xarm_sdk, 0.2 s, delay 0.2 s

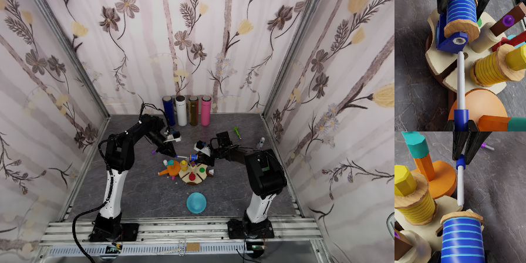R 330 -73 88, 11 84 -52, 99 -14 -1, 36. L 352 59 91, -42 -66 -63, -88 13 45, 12. Camera -141 -59 877, 64 -1 -77, -2 -100 0
right.set_servo_cartesian([329.7, -72.7, 87.7, -178.4, -58.5, 80.5])
right.set_gripper_position(304)
left.set_servo_cartesian([352.0, 59.1, 91.2, 144.3, -39.4, -74.1])
left.set_gripper_position(101)

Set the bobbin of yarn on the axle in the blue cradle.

right.set_servo_cartesian([329.5, -73.8, 82.3, -179.2, -58.6, 81.1])
right.set_gripper_position(0)
left.set_servo_cartesian([351.7, 59.2, 91.3, 144.3, -39.4, -74.1])
left.set_gripper_position(0)
